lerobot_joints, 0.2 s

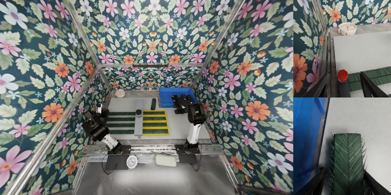R joints 8 115 81 -54 31 90, 381 -343 41, 7 -53 -85, -99 -13 0, 64. L joints 48 96 46 12 52 31, 357 509 109, 89 -17 -43, -17 -98 2, 58. Camera -119 63 898, 63 0 -77, -1 -100 0
{"right_j1.pos": 8.1, "right_j2.pos": 115.4, "right_j3.pos": 80.9, "right_j4.pos": -53.6, "right_j5.pos": 31.1, "right_j6.pos": 90.3, "right_grip.pos": 69, "left_j1.pos": 48.2, "left_j2.pos": 96.5, "left_j3.pos": 45.6, "left_j4.pos": 12.2, "left_j5.pos": 51.8, "left_j6.pos": 30.7, "left_grip.pos": 63}

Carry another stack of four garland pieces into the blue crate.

{"right_j1.pos": 8.1, "right_j2.pos": 116.6, "right_j3.pos": 78.8, "right_j4.pos": -51.0, "right_j5.pos": 31.0, "right_j6.pos": 90.3, "right_grip.pos": 69, "left_j1.pos": 47.8, "left_j2.pos": 97.9, "left_j3.pos": 45.2, "left_j4.pos": 14.3, "left_j5.pos": 51.4, "left_j6.pos": 30.3, "left_grip.pos": 63}
